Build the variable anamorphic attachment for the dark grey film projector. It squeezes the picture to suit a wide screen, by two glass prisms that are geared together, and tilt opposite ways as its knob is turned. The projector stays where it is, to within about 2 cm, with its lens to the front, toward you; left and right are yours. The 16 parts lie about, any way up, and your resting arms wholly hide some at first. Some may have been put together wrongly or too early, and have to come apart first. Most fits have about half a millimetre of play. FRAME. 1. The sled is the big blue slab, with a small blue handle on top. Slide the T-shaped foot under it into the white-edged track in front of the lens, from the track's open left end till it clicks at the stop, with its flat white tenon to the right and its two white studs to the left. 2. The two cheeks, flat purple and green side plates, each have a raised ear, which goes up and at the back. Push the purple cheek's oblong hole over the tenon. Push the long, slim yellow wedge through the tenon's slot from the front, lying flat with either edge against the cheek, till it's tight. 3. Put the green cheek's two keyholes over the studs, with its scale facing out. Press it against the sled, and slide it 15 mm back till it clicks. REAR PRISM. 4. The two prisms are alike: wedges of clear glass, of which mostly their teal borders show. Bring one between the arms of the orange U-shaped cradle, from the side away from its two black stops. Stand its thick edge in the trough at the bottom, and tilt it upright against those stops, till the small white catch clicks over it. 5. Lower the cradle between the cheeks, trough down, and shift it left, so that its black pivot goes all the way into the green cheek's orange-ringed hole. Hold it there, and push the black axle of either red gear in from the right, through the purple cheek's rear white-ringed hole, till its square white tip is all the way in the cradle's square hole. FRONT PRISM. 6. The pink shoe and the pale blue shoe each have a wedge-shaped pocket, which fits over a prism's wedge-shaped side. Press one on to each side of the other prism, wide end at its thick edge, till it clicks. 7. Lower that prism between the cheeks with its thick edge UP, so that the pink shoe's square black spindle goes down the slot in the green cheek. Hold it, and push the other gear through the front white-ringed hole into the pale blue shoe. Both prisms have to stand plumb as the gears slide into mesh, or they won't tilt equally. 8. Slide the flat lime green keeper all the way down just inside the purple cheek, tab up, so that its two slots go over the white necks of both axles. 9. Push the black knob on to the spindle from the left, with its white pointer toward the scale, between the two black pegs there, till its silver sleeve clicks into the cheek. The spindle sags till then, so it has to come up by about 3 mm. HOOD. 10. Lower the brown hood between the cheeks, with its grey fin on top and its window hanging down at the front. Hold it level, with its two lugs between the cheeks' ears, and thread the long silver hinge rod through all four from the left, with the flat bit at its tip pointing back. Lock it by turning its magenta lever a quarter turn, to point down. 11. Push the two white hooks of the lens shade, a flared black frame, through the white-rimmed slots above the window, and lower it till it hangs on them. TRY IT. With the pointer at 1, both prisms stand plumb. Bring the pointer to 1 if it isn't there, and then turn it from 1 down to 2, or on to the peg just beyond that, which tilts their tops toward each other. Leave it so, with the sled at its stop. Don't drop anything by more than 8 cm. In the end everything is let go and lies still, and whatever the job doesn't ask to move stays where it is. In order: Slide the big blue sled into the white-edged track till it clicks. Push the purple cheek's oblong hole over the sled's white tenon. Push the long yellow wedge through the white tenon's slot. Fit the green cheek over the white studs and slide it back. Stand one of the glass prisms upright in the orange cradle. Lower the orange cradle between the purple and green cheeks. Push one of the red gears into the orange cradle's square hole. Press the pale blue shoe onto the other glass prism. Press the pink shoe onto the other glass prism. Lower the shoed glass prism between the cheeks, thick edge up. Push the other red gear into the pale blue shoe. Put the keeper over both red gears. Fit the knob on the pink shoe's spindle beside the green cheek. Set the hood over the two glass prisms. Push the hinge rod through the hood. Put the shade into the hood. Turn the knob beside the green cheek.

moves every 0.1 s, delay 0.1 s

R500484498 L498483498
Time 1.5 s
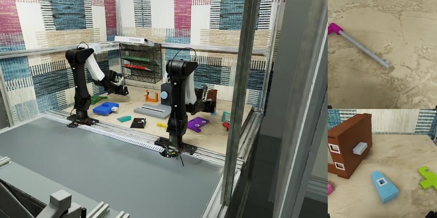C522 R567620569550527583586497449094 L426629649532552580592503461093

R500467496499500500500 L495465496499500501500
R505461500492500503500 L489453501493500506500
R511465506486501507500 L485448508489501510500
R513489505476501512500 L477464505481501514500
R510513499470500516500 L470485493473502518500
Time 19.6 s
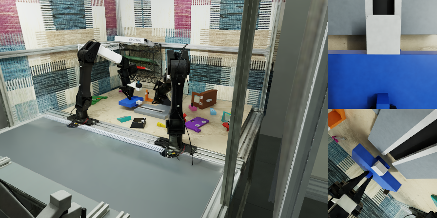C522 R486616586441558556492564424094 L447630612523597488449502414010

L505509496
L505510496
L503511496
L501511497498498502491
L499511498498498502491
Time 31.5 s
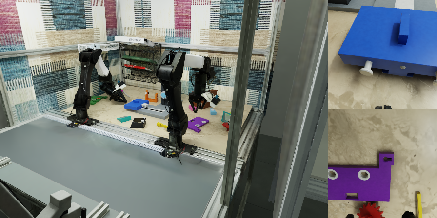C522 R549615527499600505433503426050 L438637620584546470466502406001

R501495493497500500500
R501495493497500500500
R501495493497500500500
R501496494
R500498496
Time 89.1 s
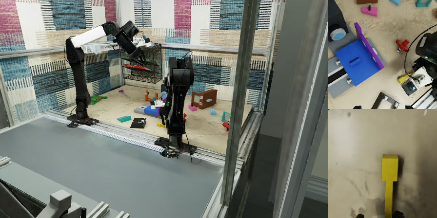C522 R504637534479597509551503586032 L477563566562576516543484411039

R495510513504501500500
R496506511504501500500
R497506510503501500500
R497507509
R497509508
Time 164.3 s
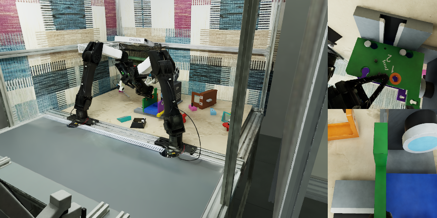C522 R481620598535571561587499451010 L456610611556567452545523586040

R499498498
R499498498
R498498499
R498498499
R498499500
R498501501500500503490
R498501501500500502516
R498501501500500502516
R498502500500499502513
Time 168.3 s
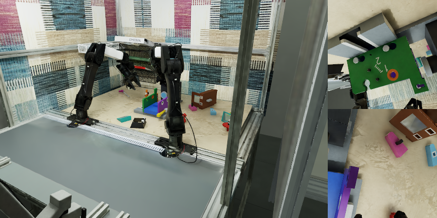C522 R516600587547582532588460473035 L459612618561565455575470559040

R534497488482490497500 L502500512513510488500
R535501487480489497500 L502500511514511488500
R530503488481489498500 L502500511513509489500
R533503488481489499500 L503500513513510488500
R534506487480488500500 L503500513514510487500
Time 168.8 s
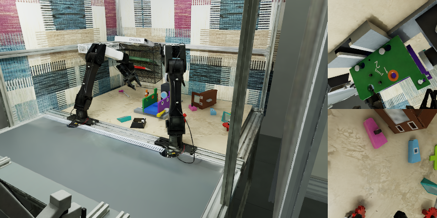C522 R531599584548586520588454488035 L459613621563564456577454544040

R531508487480488501500 L503500513513510488500
R532510485479487502500 L502500512514510488500
R533511484479486504500 L503500512514511488500
R529512485480487504500 L502500511513510488500
R530514484479487506500 L502500512514510488500
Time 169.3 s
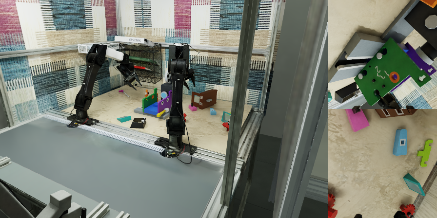C522 R546599579546588509589454504035 L460614624565563457575440526040

R531515483479486507500 L502500512515510488500
R528515484480486507500 L502500513514509488500
R529517483480486509500 L503500513515510488500
R530519483480485510500 L503500514515510487500
R528520485482486511500 L503500513515509488500
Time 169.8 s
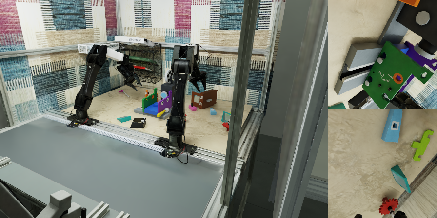C522 R560601573541591498590461521035 L460614626567561458570429508040

R529524484482486512500 L502500513515509488500
R528527485483485513500 L502500513515510488500
R528528486484485513500 L502500513515510488500
R529531486486485514500 L503500514515510488500
R529532487487485514500 L502500513515510488500
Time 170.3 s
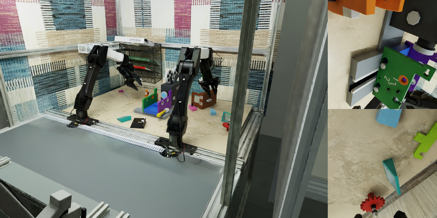C522 R575608567532594488590474536035 L461615629568560459562422489040

R528533489488486514500 L502499513515510488500
R528534489490486514500 L502499513516509488500
R527535488491486515500 L502500512516509488500
R526535486492487515500 L502500512516509488500
R517526491494489512500 L502500514517511486500
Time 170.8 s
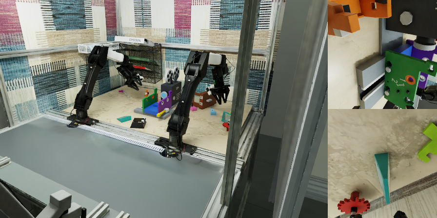C522 R589618561522595480587490549035 L461616632570560460551420470040

R505518497496492509500 L502502515519512485500
R497511500497494507500 L502502517521513484500
R494509503498495506500 L502501516522514484500
R494509502497496505500 L503499517524514484500
R494509502497497505500 L503499517524514484500
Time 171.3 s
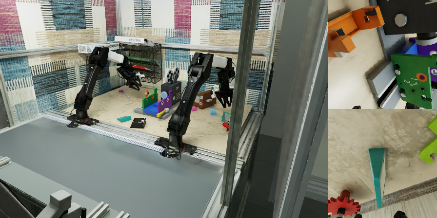C522 R593621559519596479585495553035 L461617636572558462534422447040

R495509501497498504500 L502499516524514484500
R495508499497499504500 L502500517524514483500
R495504497497499503500 L502501516524514483500
R497501497 L502500516524514484500
R498499498 L502500516524514484500
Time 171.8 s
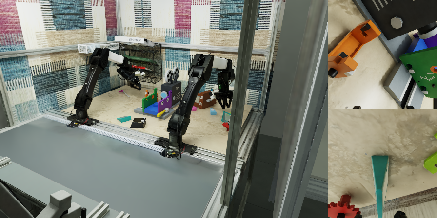C522 R592624559516596478583499555035 L461618640574556463512435425040

L502499517525514484500
L501500516525513484500
L501500516525513484500
L501500516525513484500
L501501516524513484500
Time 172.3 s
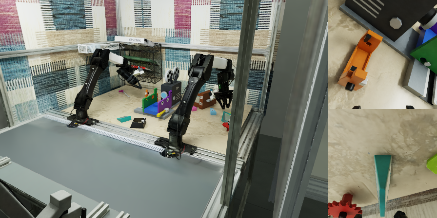C522 R592623559515596477583500556035 L461619644577555466490457410040

L501500513518509488500
L501499512518509488500
L501498513519509488500
L501498512516508489500
L500500513517508489500
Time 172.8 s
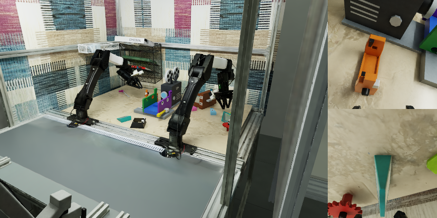C522 R592623559515596477583500556035 L462620647578553467475479405040

L500500513518509488500
L500499511516508489500
L501498509511505491500
L501497507507503494500
L501497506504501495500
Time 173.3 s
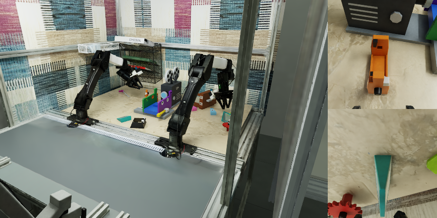C522 R592623559515596477583500556035 L461621649580552469465497406040

L501497505503501496500
L500498504502500496500
L500498504501500497500
L500499503
hold
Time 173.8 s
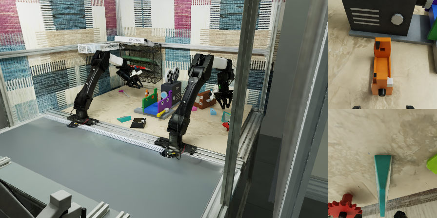C522 R592623559515596477583500556035 L462620651581550470464501407040

hold
hold
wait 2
R502509498 L508505497
R504516497 L515509494
R505520496 L519512491
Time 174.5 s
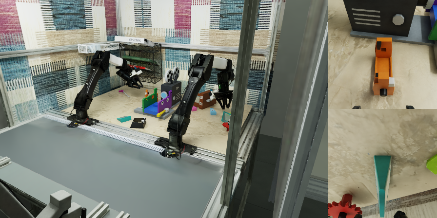C522 R592624559515596477583500556035 L462621651582549470465502406040

R506518496 L520512489
R507515498 L519508490
R507513498 L515505493
R507510498 L510503495
R506509497 L508502495
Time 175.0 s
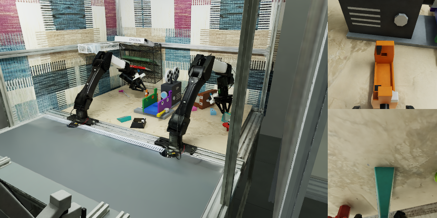C522 R592630559515596477583501556035 L468625649582549469464501407040

R505510496 L509501494
R505511495 L510502493
R505511495 L510503492
R505508496 L508502492
R504506496 L505500494
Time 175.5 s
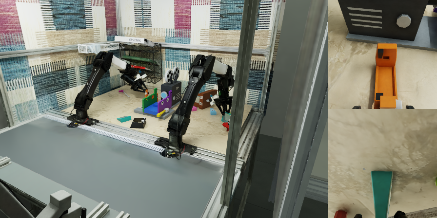C522 R593633558516596477583500556035 L470627649582549470465501406040

R503505497 L503499495
R502505496 L502498495
R502505496 L502498495
R502504496 L502498495
R502503497 L502497496
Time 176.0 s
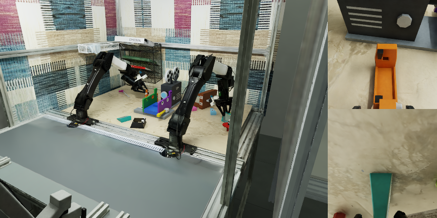C522 R593634558516596478583500556035 L471628648582549469465500406040

R501502497500501500464 L501496498501500501460
R500502498500501500464 L500495499502500501460
R500501500500500500486 L499494501502500501473
R500501500500500500488 L499495501502500500473
R500501499500500500488 L500496500501500500473
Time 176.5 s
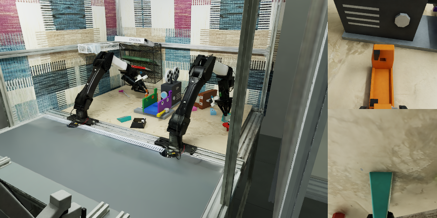C522 R594634557516596477583500556013 L471628647581550469465499406028

R500501500500500500488 L500496500
R500501500 L500497500
L500498500
hold
hold
hold
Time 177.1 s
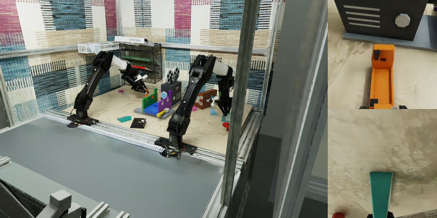C522 R594634557516596477583500556013 L471628647581551470465500406028

hold
hold
hold
L501498500
L501498501
L501498501
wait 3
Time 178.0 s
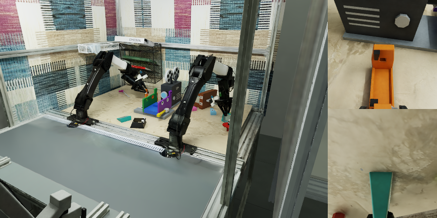C522 R594634557516596477583500556013 L471627647581551470465500406028

hold
L501500500500500499514
L500500500500500500508
L500498500500500500506
L500497501
L499498500
hold
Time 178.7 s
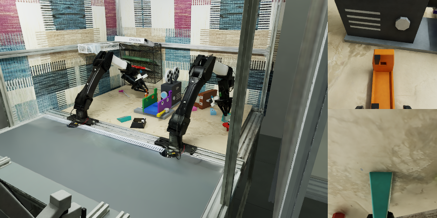C522 R594634557516596477583500556013 L472626648581550470465500406035

L498501499
L498502499
L499502499499500501465
L499502499500500501465
L499502500500500501487
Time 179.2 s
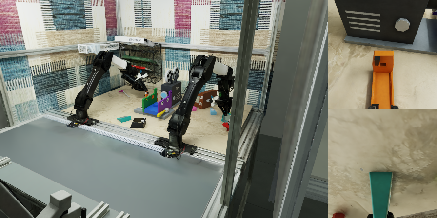C522 R594634557516596477583500556013 L472626647581550470465500406013

L499502500500500501487
L499502500500500501488
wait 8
R499483499501502500490 L500481498
R497466499502504501490 L500461495500500502490
R494463499505508501490 L500450487501500503490
R491461499507512501490 L500445479502500503490
R488465497509515501490 L499448471501501504490
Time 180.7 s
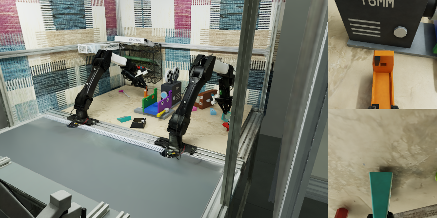C522 R593631557513597478585500553013 L471617647580553471465501406013

R489467498508512500490 L499469477499500504490
R489466499509512499490 L497478476498500505490
R487469498509513500490 L495481474498499507490
R485471497510515501490 L493475468499500507490
R488474498508512500490 L495479474499500505490
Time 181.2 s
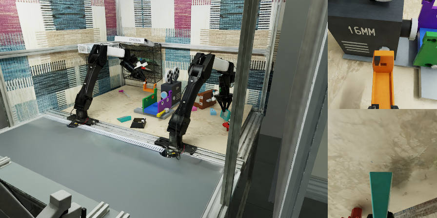C522 R590627557508598484591499541013 L470603638577558472464503407013

R488474499508513500490 L493479473499500505490
R488474500509514500490 L490483471499499506490
R486474500511516501490 L488482466499499508490
R490475501509513500490 L492486473498499506490
R491474503510513499490 L491484472499499505490
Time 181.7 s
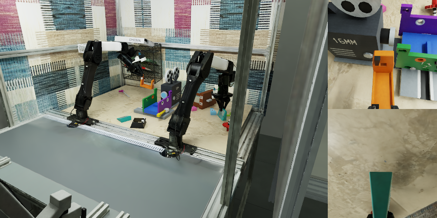C522 R586625555502599488596501527013 L468592627573564474462505408013

R491475504511514500490 L488487471499498506490
R488475503512516501490 L484485466500498507490
R492475504510512500490 L489488474499499505490
R492475505511513499490 L488488473500499505490
R490476505511514500490 L487492471500498507490
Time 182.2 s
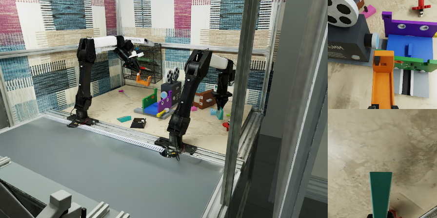C522 R582623554498600495599502512013 L463583617569568477462507408013

R488476504512516501490 L484491465500498508490
R492476505510512500490 L488492473500499506490
R492475506511513500490 L492492472502498508490
R490476506512514501490 L496495469503497511490
R488476505512516502490 L499495466505497512490
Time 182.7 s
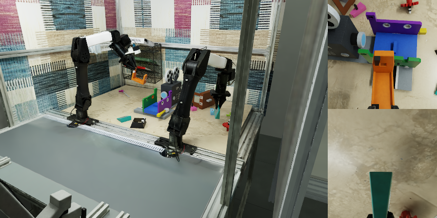C522 R579622554495600501600505498013 L459577605564574480461509408013

R487475505513516502490 L511494472507495510490
R488475507513517503490 L524495482508493509490
R487475507513517503490 L536498490509492508490
R488475508513517504490 L543502493508490506490
R487476507513517504490 L545506495507489504490
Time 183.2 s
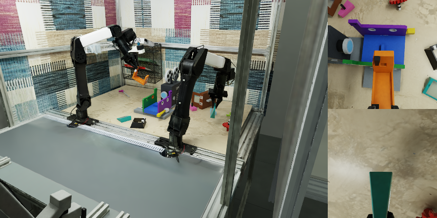C522 R574620552490599510597512480013 L465572590555582487458514411013

R487476507513517504490 L547505495507488502490
R491477508511512502490 L536502502506490500490
R491476509511512503490 L538498500506490497490
R491477509512513504490 L539497494506490496490
R487477507512515505490 L546496488507490495490
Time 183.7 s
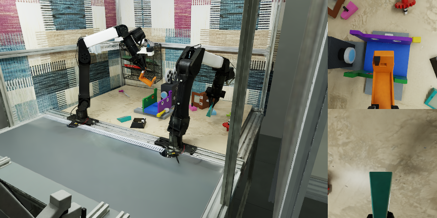C522 R570618552486597519592520466013 L477573584551586496462518409013

R490477507511512503490 L539498491505492495490
R491476508511512503490 L538497492505491494490
R490476509512513504490 L538496489505490493490
R487477507512514506490 L544492483506490491490
R486476507512515506490 L546491474505491489490
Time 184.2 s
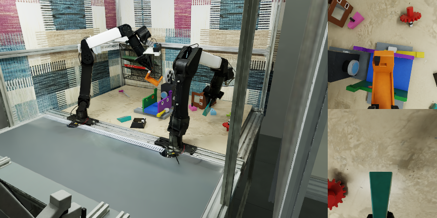C522 R565617551483595526584528454013 L487571576553585504467526409013

R486475508513515507490 L545492474504490488490
R486476508513515507490 L543491475503489488490
R487476509513515508490 L543491473502488487490
R487476509513515508490 L543491472501488485490
R487476509513514508490 L542493470501488485490
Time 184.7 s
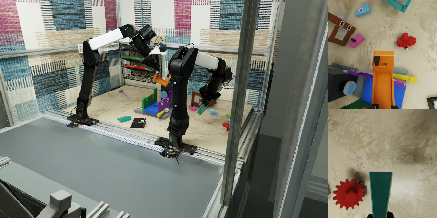C522 R560615549478591535571539442013 L498568561560579510473532409013

R485475509513515509490 L545505481500489484490
R484475509513516510490 L550517493499489484490
R486475509513514509490 L546521502499489485490
R487476509513513509490 L538522514499491487490
R488476510513512509490 L533519523499492486490
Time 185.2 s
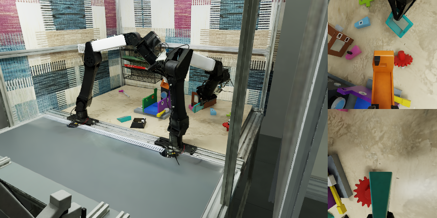C522 R554613548475586545554551433013 L508574553566574514481535408013

R487477510513512510490 L528522531499493487490
R490477511511509507490 L522509527499495487490
R488476512511509508490 L519501525500497485490
R485476513512510509490 L517500523500498484490
R483477512512510510490 L514503522500499486490
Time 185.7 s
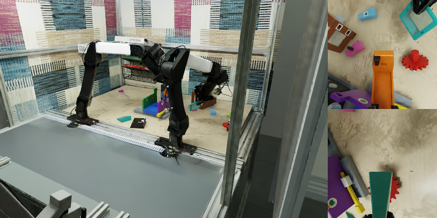C522 R549612548472581552538559429013 L512589562565573518487535407013

R478475513513512513490 L513503522500498487490
R475474516514513515490 L514500517501499488490
R469474519514513518490 L513493510501499488490
R467472521513512519490 L513486506501500489490
R477473520512509515490 L512482505500499489490
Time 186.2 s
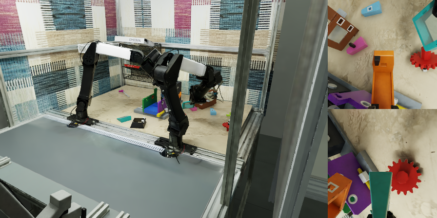C522 R539612549468572561514567428013 L512596568567572519489536407013

R480472519511507514490 L510483505500499490490
R483474518510506512490 L509485505500498491490
R480474517510505511490 L509486506500498491490
R482474515510504510490 L509488505500498492490
R487474514511503507490 L507492504500499494490
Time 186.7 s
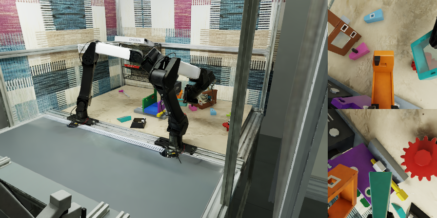C522 R531610552462565566495569428013 L513593569571568519490536407013

R490474513510502506490 L506494501500499496490
R490475513510501505490 L503497500
R489475512510500505490
R488476511510499505490
R488475511510499505490
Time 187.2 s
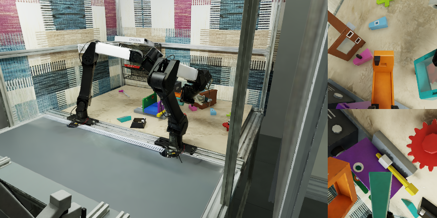C522 R527610553460562568485569429013 L515591569574565519492536407013

R491475510510499503490
R494475510510499501490
R496476509510498500490
R497477509510498499490
R497477508510497499490
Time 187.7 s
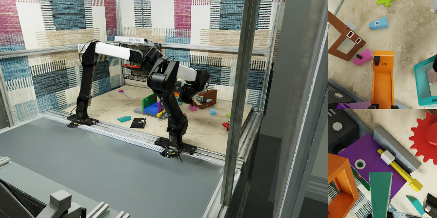C522 R525609554459560569481568429013 L515591569574565520492536407013

R497477508510497499490
R497479507509497498490
R499483506507498498490
R500487505505499498490
R502491504503500499490
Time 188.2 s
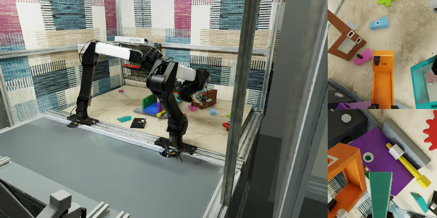C522 R524605555457555572483573434013 L515591570574565520493536407013

R502495503
R501499501
hold
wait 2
R500501503
R499500505
